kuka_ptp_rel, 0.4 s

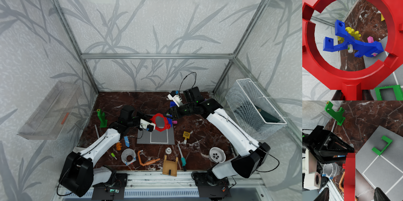R joints 29 86 90 -54 -32 9, 288 -41 294, 21 73 -65, 59 -63 -51, 58. L joints -24 74 48 -3 34 81, 305 59 212, 42 -80 -42, -56 13 -82, 22. Camera -111 61 894, 64 -1 -77, -1 -100 0

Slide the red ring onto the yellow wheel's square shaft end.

R: PTP_REL {A1 2.76, A2 1.86, A3 1.36, A4 2.36, A5 3.76, A6 2.88}
R: GRIP(57.9)
L: PTP_REL {A1 -0.07, A2 0.03, A3 0.02, A4 0.36, A5 -0.01, A6 0.13}
L: GRIP(0.0)
